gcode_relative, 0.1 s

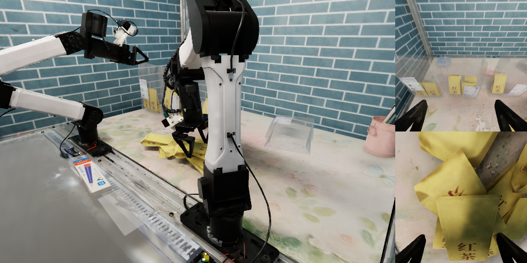R 173 -67 62, 11 -9 -99, 98 18 9, 91. L 235 301 292, 96 1 -27, 1 -100 0, 88. Camera -292 -502 377, 67 63 -39, 68 -73 0

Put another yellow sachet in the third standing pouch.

T1 G91 G1 X0.9 Y0.9 Z-2.5 A0.1 B-0.2 C-0.1 S87.0
T2 G91 G1 X0.0 Y0.0 Z0.0 A0.0 B0.0 C0.0 S88.6
